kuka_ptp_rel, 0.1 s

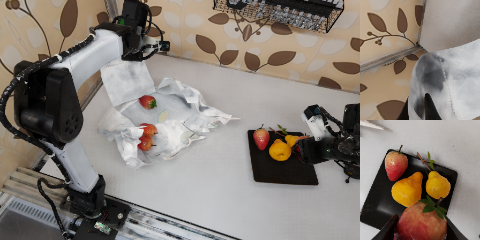R joints 2 79 52 -34 -16 -26, 326 -241 114, 46 30 -84, 55 -84 0, 55. L joints -2 96 85 -31 -26 80, 471 358 238, 68 41 -61, -62 -14 -77, 13. Camera -117 3 710, 57 18 -80, 30 -95 0

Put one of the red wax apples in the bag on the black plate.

R: PTP_REL {A1 -1.34, A2 1.25, A3 -1.33, A4 3.18, A5 -0.01, A6 -0.34}
R: GRIP(48.0)
L: GRIP(0.0)
